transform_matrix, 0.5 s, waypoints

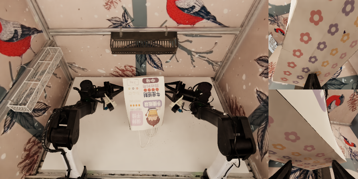R 423 -123 261, 34 94 3, -13 1 99, 72. L 430 117 256, 20 -98 3, 17 0 -99, 3. Camera -120 22 909, 64 3 -77, 2 -100 -2
right matrix: -0.931 -0.135 0.338 0.423 0.340 0.013 0.940 -0.123 -0.131 0.991 0.034 0.261; gripper: 0.072
left matrix: -0.965 0.171 0.197 0.430 -0.199 0.004 -0.980 0.117 -0.168 -0.985 0.030 0.256; gripper: 0.003

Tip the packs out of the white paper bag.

right matrix: -0.897 -0.387 0.213 0.380 0.229 0.005 0.973 -0.102 -0.378 0.922 0.085 0.289
left matrix: -0.917 0.389 0.089 0.393 -0.106 -0.023 -0.994 0.092 -0.384 -0.921 0.062 0.277
